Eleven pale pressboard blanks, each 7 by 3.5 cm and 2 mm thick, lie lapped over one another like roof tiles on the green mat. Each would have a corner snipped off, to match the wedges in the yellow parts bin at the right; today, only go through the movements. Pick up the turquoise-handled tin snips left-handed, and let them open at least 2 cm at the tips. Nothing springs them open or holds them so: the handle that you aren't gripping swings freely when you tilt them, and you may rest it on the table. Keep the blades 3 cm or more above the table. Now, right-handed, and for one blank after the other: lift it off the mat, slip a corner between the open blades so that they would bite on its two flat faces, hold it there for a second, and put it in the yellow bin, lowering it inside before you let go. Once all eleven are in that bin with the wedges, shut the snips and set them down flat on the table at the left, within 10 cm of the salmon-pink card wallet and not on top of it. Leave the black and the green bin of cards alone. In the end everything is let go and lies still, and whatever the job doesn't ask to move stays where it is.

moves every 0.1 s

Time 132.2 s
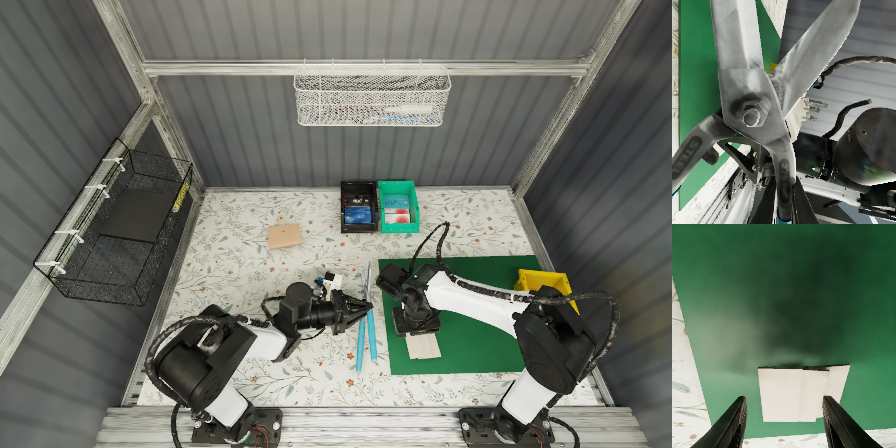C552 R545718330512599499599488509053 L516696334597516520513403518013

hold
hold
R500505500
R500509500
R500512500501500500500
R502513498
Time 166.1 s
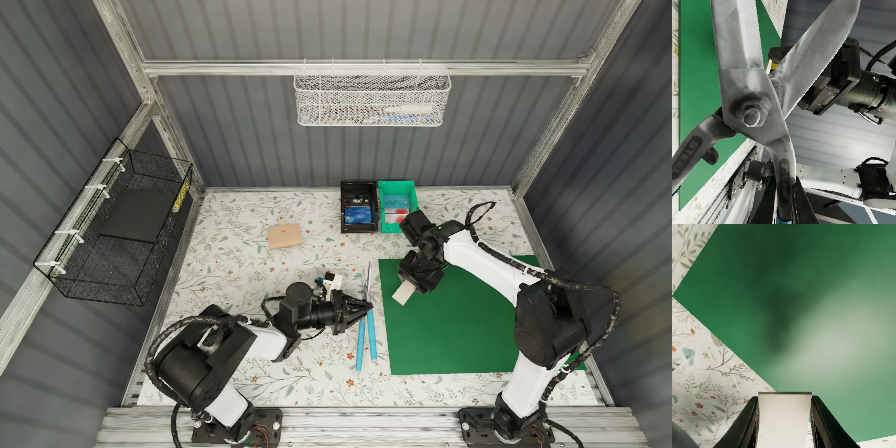C552 R545707358486599506573514433035 L516696334597516520513403518013

R480484539500531508490
R476484528500524506490
R470483521500518505490
R470484513500512503490
R469486505500507502490
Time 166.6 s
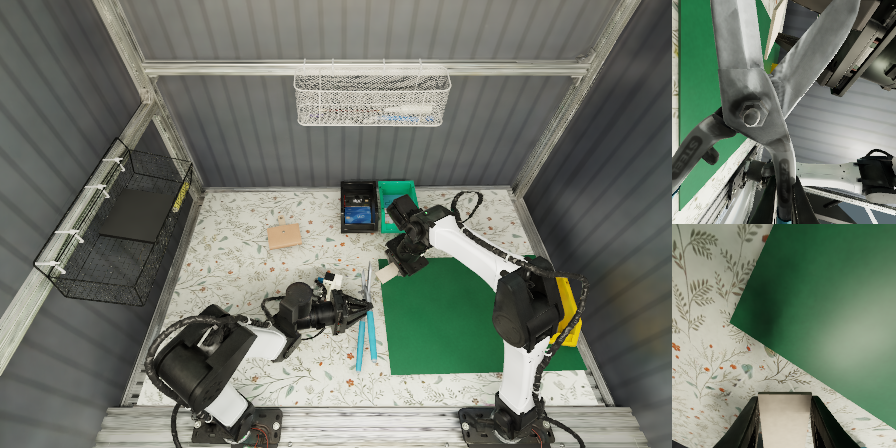C552 R536704367482598510554518418035 L516696334597516520513403518013

R476488501499504501490
R482490501499503500490
R487490503
R489491503
R492491502
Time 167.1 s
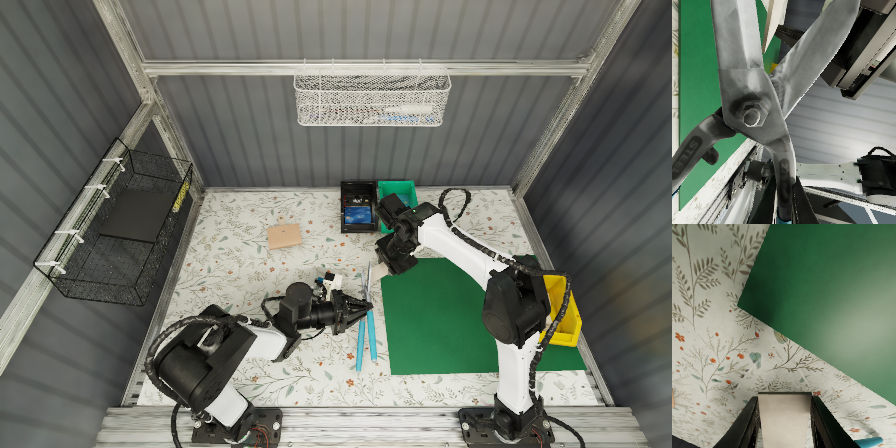C552 R531703367482598509552517416035 L516696334597516520513403518013

R494492502
R496492502
R496492503
R496492503
R495492503
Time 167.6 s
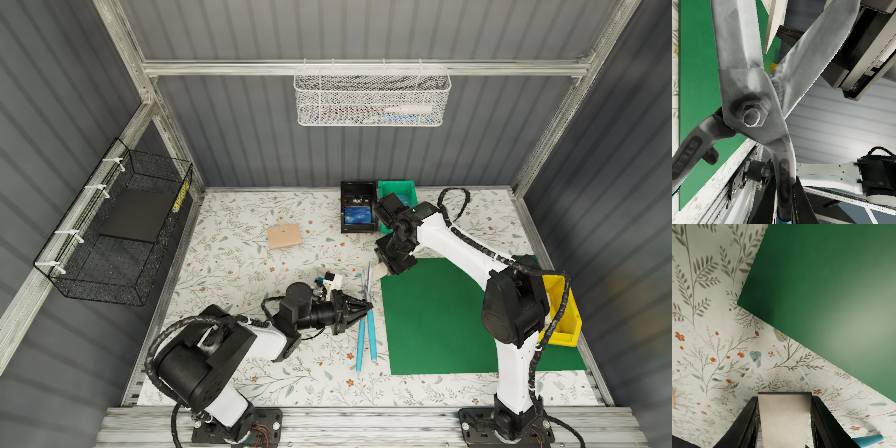C552 R530703367482598509551517416035 L516696334597516520513403518013

R496493503
R498496502
hold
hold
hold
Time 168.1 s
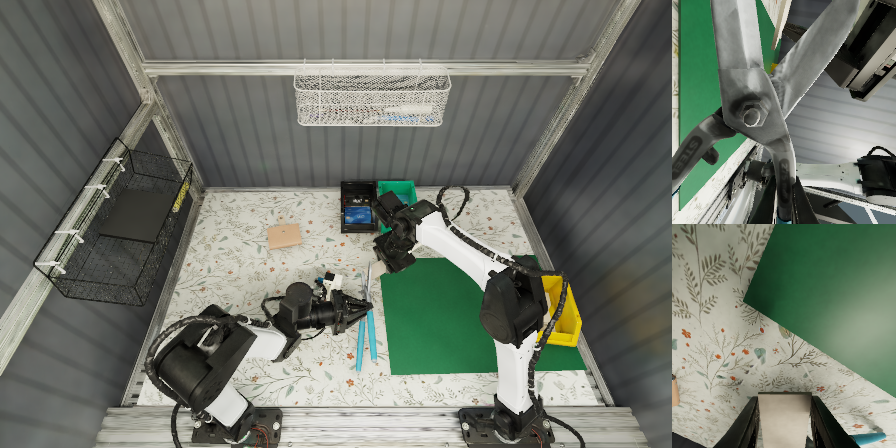C552 R529701367482598509551517416035 L516696334597516520513403518013

hold
hold
hold
hold
hold
hold
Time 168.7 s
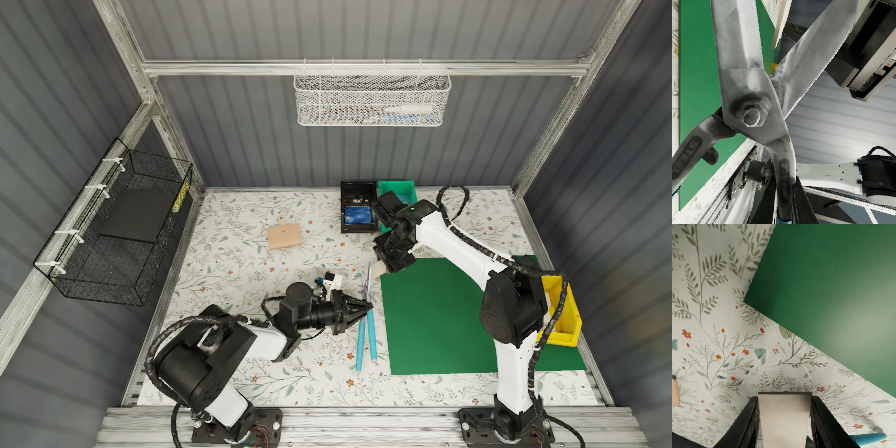C552 R529701367482598510551517416035 L516696334597516520513403518013

hold
hold
hold
hold
hold
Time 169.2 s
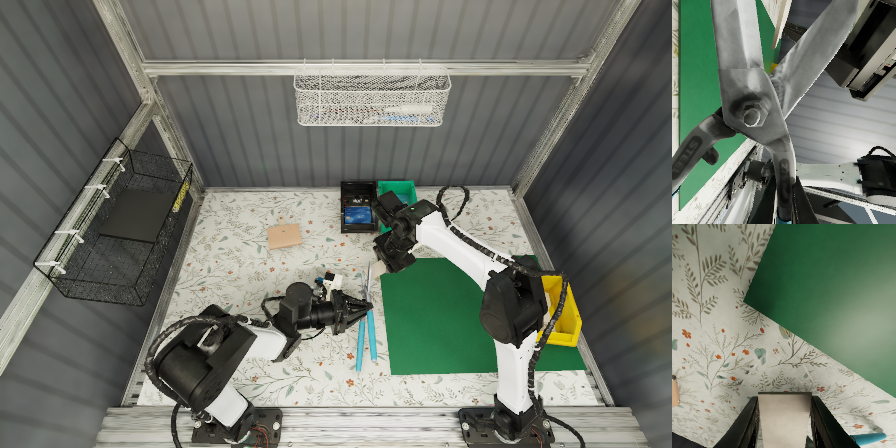C552 R529701367482598510551517416035 L516696334597516520513403518013

R512502500501499500490
R525505499501498500490
R549505494501493498490
R568497491502488497490
R575484489505482497490
R574479487506477497490
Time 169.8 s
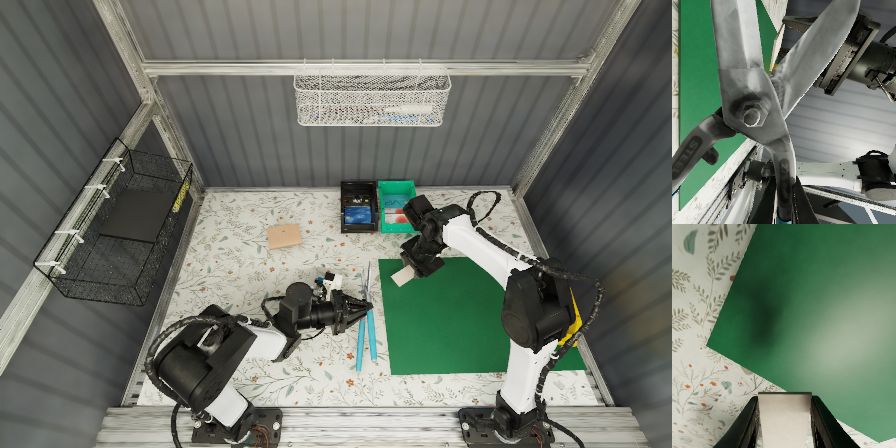C552 R551704365487599507557513419035 L516696334597516520513403518013

R572481483506474496490
R573487480503472495490
R575490477502472494490
R575491476501471493490
R574490474501471493490
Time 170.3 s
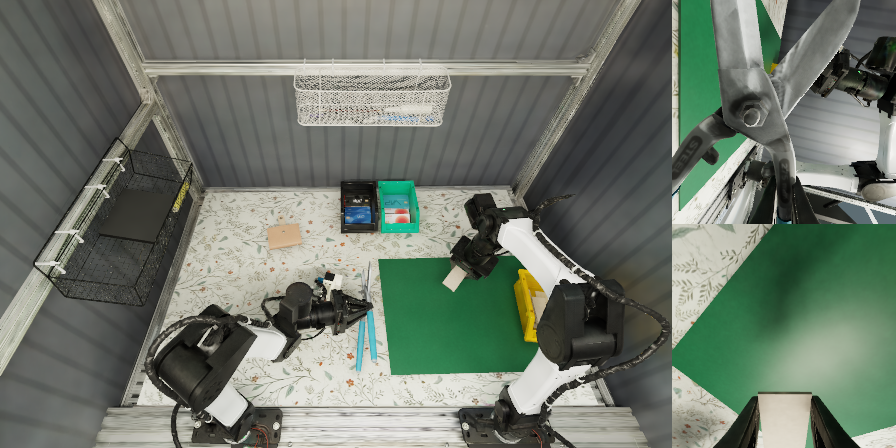C552 R582700362491599507575512435035 L516696334597516520513403518013

R573490474502470493490
R573490474502470492490
R572491474501470492490
R571491475501469492490
R570491476501469493490
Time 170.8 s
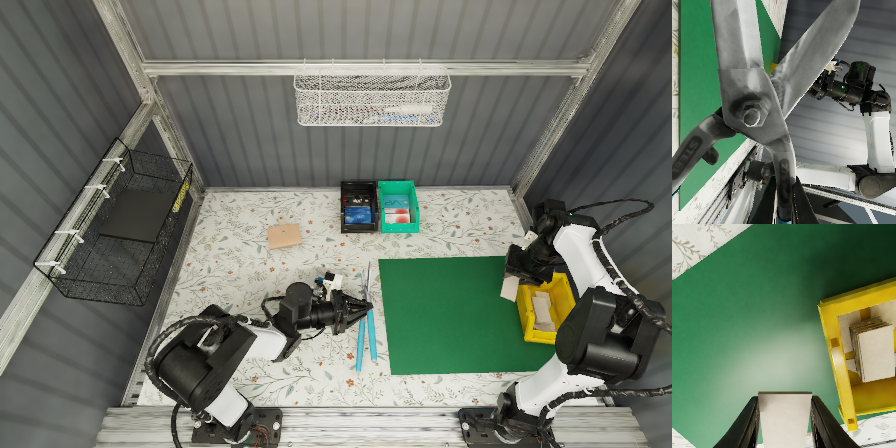C552 R614698355498600507590505457035 L516696334597516520513403518013

R568498479502470493490
R566506483503470493490
R544525489502475495490
R525540496501481497490
R507544500501486499490
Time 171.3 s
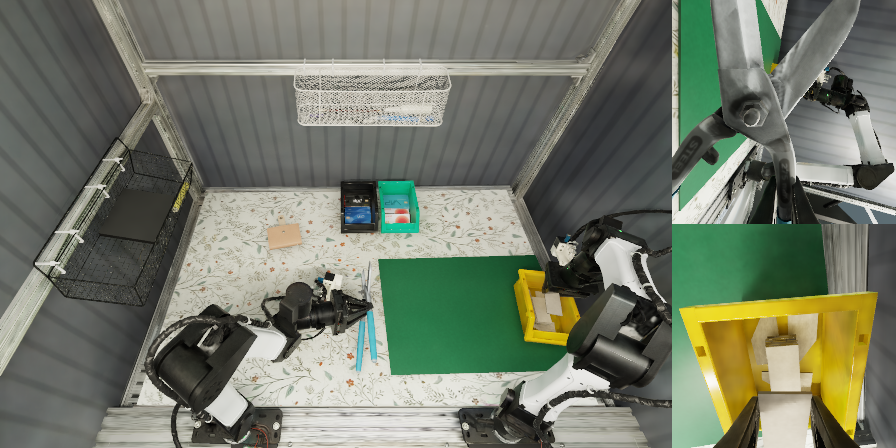C552 R635704349502600507598499479035 L516696334597516520513403518013

R500540502501491500490
R501528504503495499490
R501520505504497499490
R500512503503498500490
R499508502
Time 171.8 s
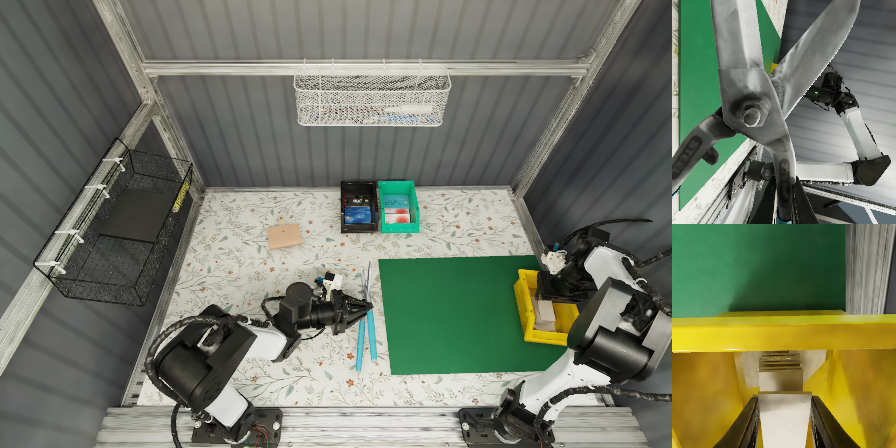C552 R635712350504600509599498484035 L516696334597516520513403518013

R498506500
R497506498
R497505497
R496505497
R496505497
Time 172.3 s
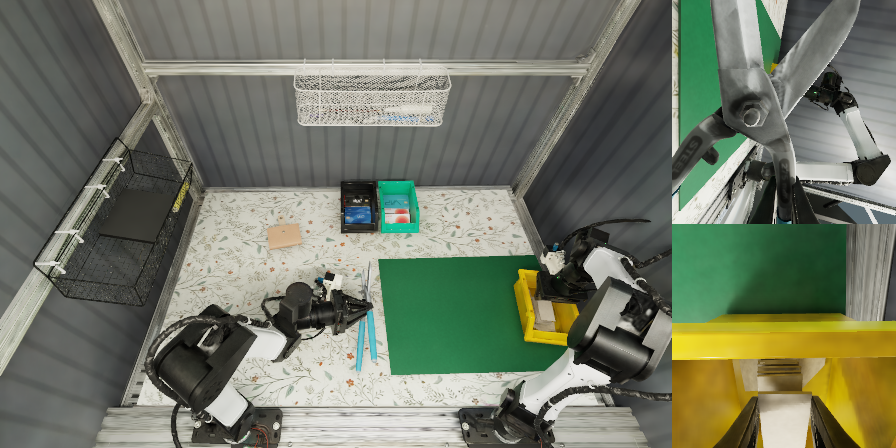C552 R635713350504600509599498485035 L516696334597516520513403518013

R496503498
R497501500
R498500501
hold
hold
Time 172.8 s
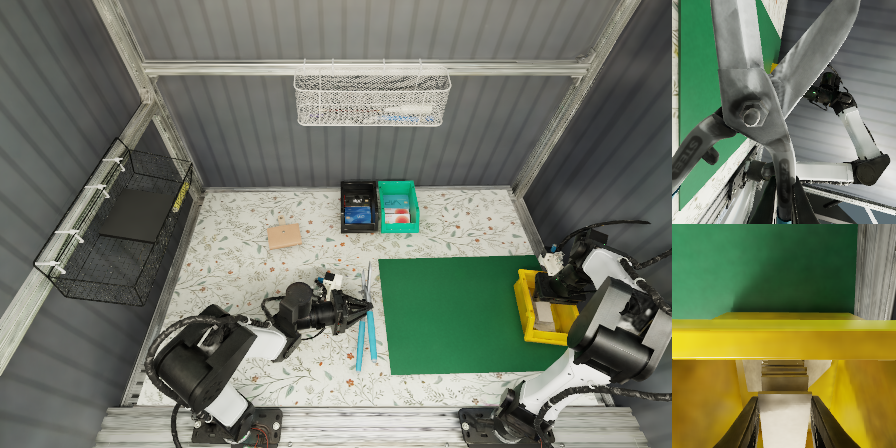C552 R635714350502600509599499485035 L516696334597516520513403518013

hold
hold
R500499500500500500514 L499492504505500501490
R500499500500500500506 L499483508510500503490
R500495500 L498467516520499505490
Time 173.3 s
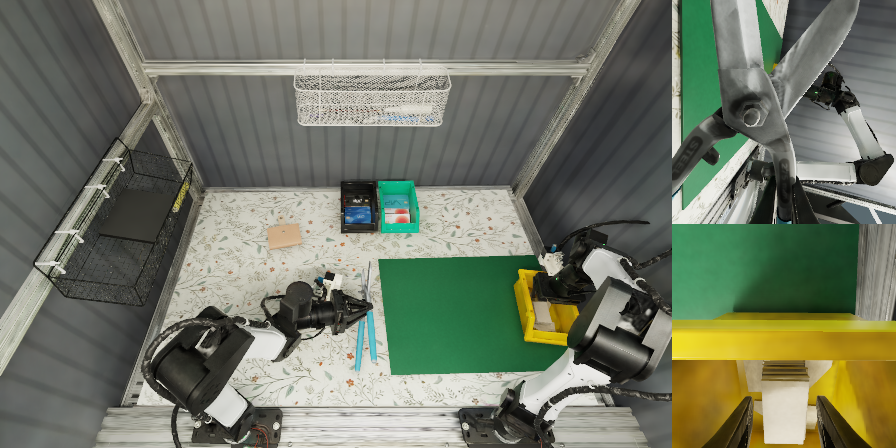C552 R634714350502600509599499485042 L516695334596518520515402515013

R500491500 L497451524529499507490
R500478500 L493447531533498510490
R501464500 L490453533533496515490
R502453502 L486473532527494522490
R501448501 L483491531522492527490
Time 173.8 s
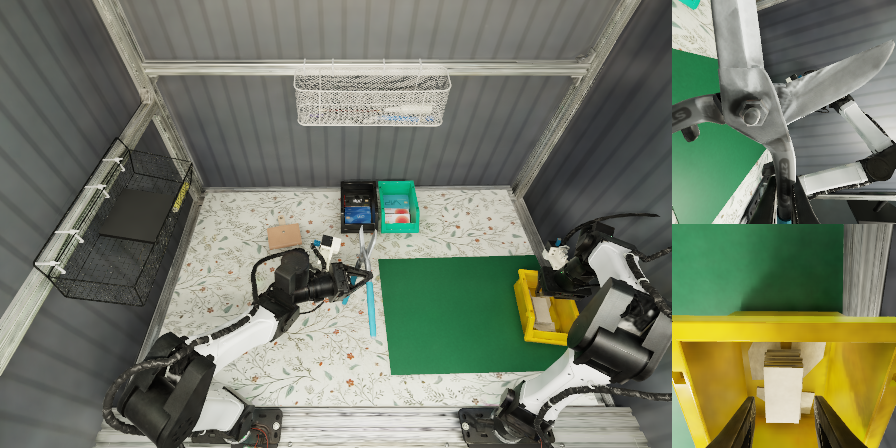C552 R635707351502600509599500486041 L514675346594519530526406478013

R498452497 L479505531517489532490
R497457494 L476512531515488534490
R496467493 L474512530514487534490
R496472494 L472509531515487534490
R497479495 L471507533515486534490
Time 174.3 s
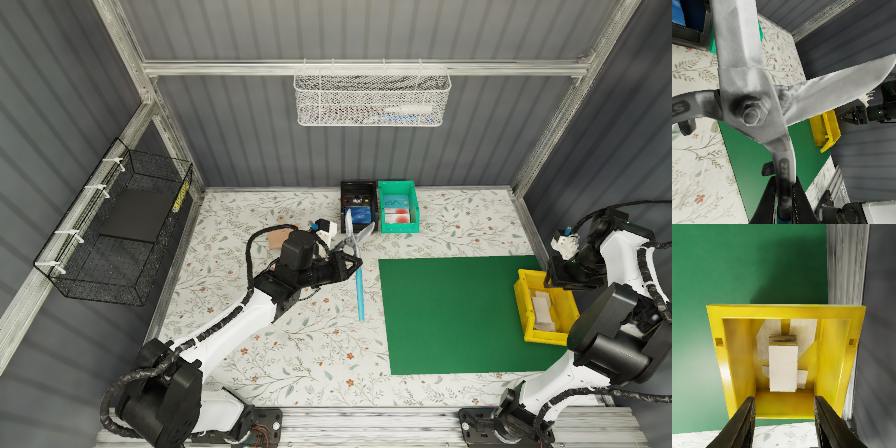C552 R635696351501600508599500486041 L507678357577545546561427469013

R498483497 L472507535515486534490
R499486498 L473511536513486535490
R500486499 L472514536510486536490
R500486500502500498500 L473517534506486537490
R501486501503500498500 L473517534503486536490
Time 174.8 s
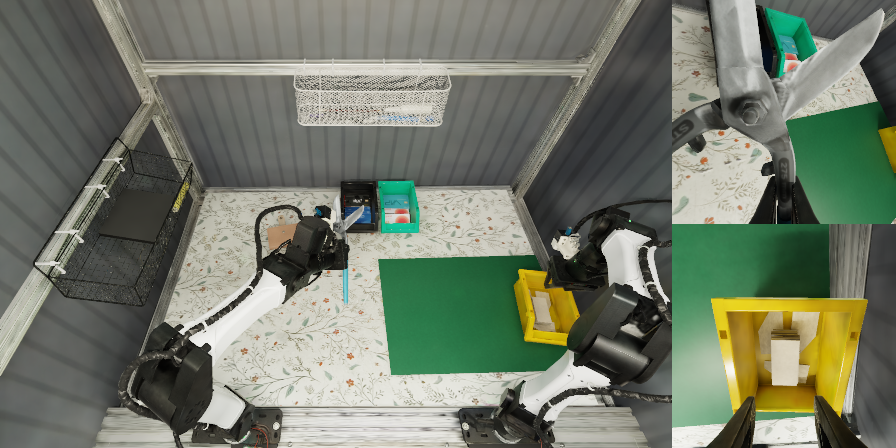C552 R635695350500600507599501486041 L498682370548563562588461472013

R501488501503500498500 L471519534499485536490
R501491500 L470521533496485535490
R500496500 L469524531493484535490
L468526528492484535490
L466527525491483536490
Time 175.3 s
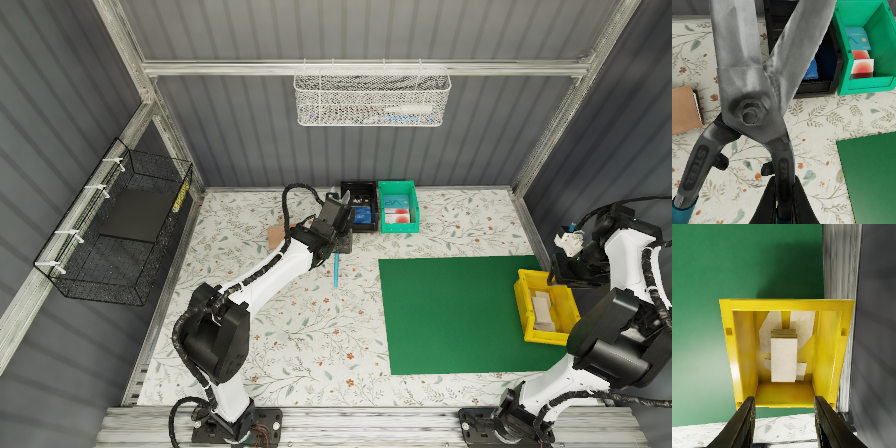C552 R635692350502600510599499486041 L493689384513577563599494487013

L465527523490483537490
L461532525486485534490
L458537527482487530490
L458540521477493517490
L454541516474496506490
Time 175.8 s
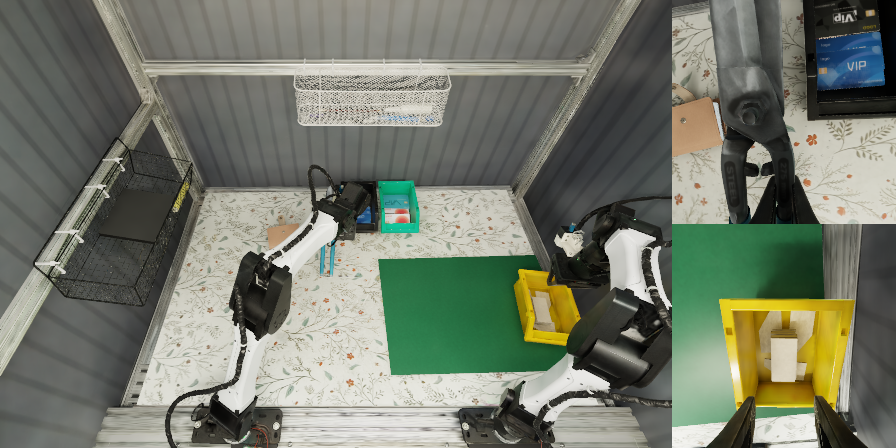C552 R635692350502600510599499486041 L488702399488585551598517495013

L457535505474499498490
L469528500475501494490
L483522493478503494490
L491520490480504494490
L494519484482504497490
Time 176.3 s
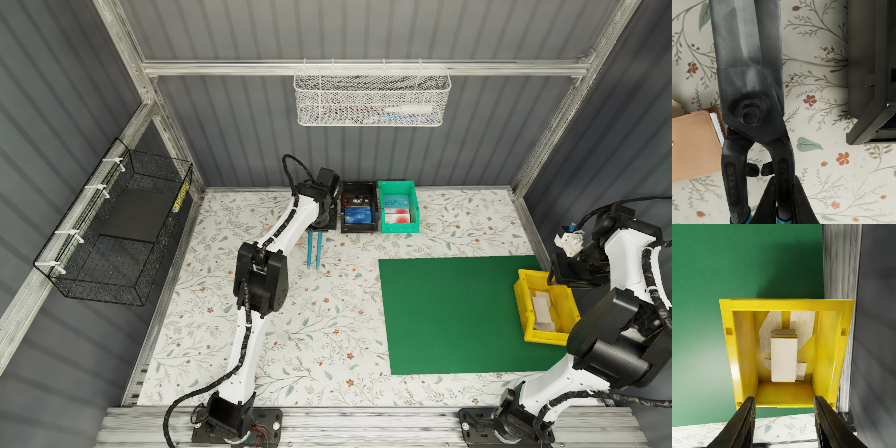C552 R635692350502600510599499486041 L480710407499594534600504492013

L493516482484503499490
L489513482487501501490
L486509483489499503490
L485507485491498504490
L486506485491498504490
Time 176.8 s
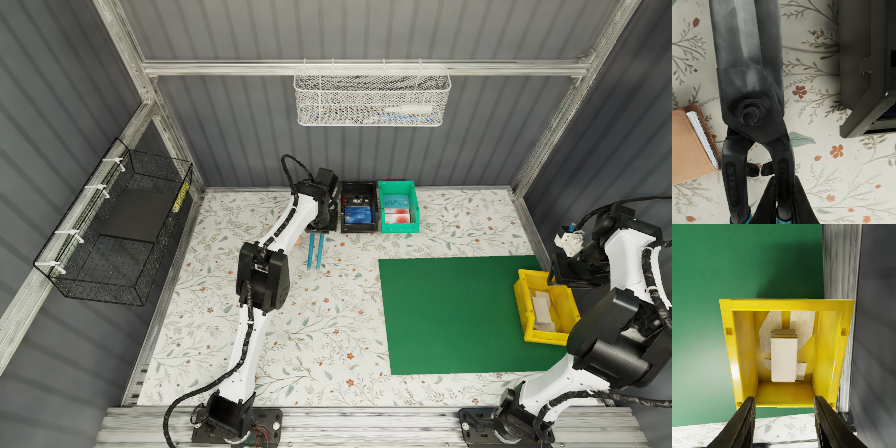C552 R635692350502600510599499486041 L481712406503596528599500488013

L487506486492498504490
L488506487492498504490
L490507488493498504490
L493506490495498503490
L495504492497499503490
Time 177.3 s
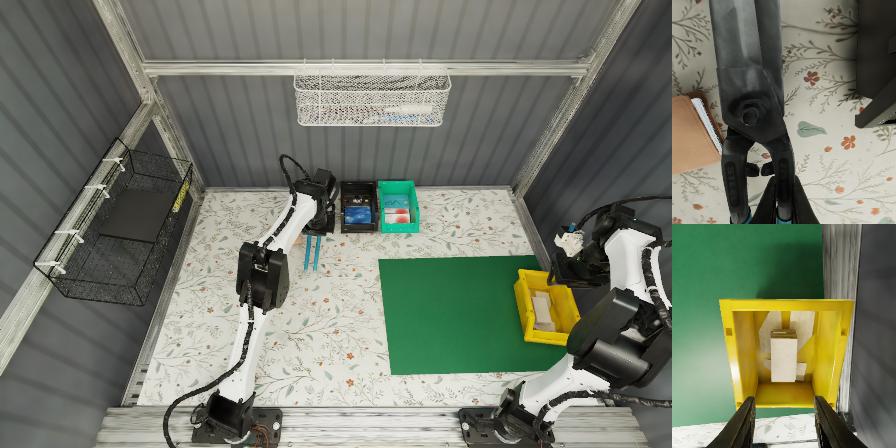C552 R635692350502600510599499486041 L478713403501597523599502489013

L497502496
L498501497
L499501498
L500501498
hold
